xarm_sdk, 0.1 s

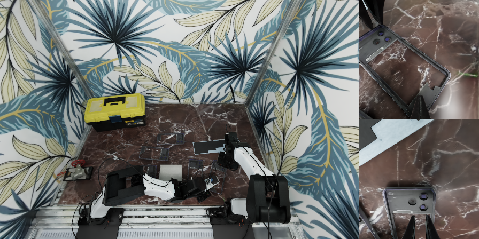R 232 -309 50, 13 0 -99, -37 -93 -4, 13. L 125 -221 18, 27 -74 -61, -94 -35 0, 0. Camera -110 -61 878, 62 -1 -78, -1 -100 0
right.set_servo_cartesian([232.5, -308.6, 49.7, -177.4, -6.9, -22.0])
right.set_gripper_position(116)
left.set_servo_cartesian([125.0, -221.1, 17.9, 180.0, -52.4, -69.8])
left.set_gripper_position(0)

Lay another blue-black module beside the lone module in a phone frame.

right.set_servo_cartesian([250.2, -313.0, 67.7, -178.2, -11.5, -11.9])
right.set_gripper_position(117)
left.set_servo_cartesian([125.7, -222.2, 26.3, 180.4, -51.5, -70.0])
